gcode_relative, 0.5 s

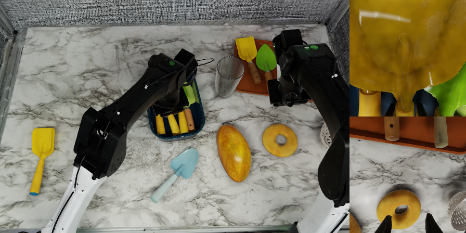R 381 -317 127, 10 -24 -97, -2 -97 24, 35. L 403 12 21, -1 1 -100, 30 -95 -1, 19. Camera 8 7 881, 41 -1 -91, -3 -100 0

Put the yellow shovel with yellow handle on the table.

T1 G91 G1 X0.0 Y0.0 Z0.0 A0.0 B0.0 C0.0 S36.4
T2 G91 G1 X-22.5 Y17.2 Z77.0 A-2.8 B-2.8 C-2.2 S0.0
